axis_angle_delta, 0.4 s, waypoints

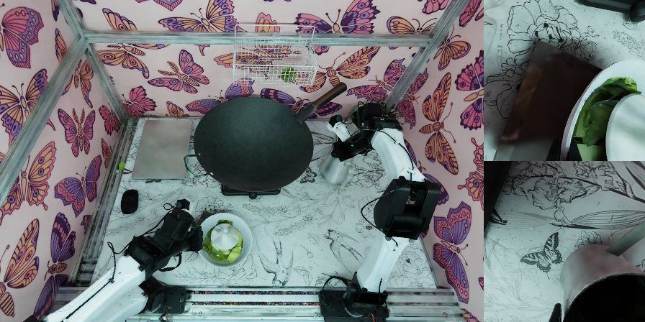R 464 -290 151, 29 28 -92, 49 -87 -11, 5. L 183 172 88, 47 -36 -80, -4 -92 39, 5. Camera -92 47 937, 55 0 -84, 2 -100 2

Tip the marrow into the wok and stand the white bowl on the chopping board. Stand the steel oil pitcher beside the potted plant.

right position: 0.6 0.0 1.2; rotation: 0.14 -0.99 0.00 2.5; gripper: 0.0
left position: 1.5 -1.4 2.6; rotation: -0.79 -0.61 0.12 8.0; gripper: 0.0
